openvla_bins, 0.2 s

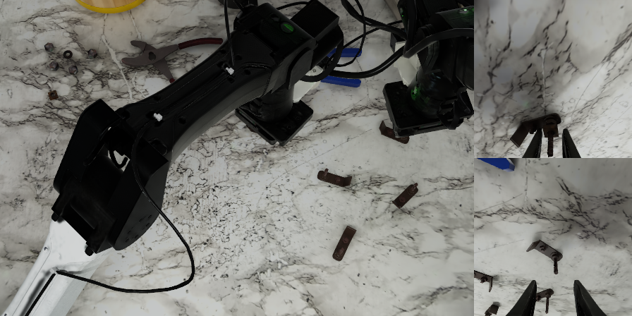R 250 -45 867, 1 35 93, 98 -18 5, 37. L 47 -40 905, 1 37 93, 73 63 -26, 20. Camera 858, -1 -35 -94

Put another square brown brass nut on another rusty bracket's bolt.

128 130 135 128 128 128 108 119 118 111 130 125 119 57
